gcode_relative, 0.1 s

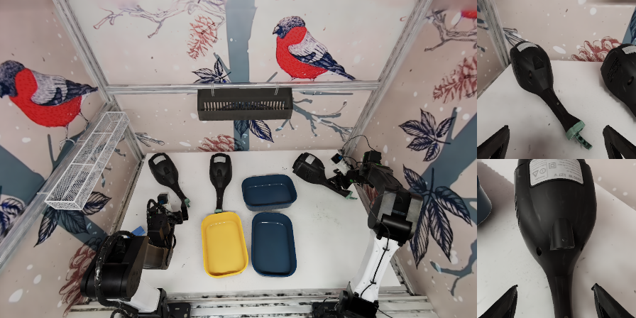R 518 -396 92, 53 46 -71, 70 -71 6, 73. L 370 317 119, 97 9 -21, 9 -100 -1, 91. Camera -93 43 896, 67 0 -74, -1 -100 0

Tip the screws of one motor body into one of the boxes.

T1 G91 G1 X2.8 Y-1.1 Z0.2 A0.5 B-0.1 C0.8 S72.4
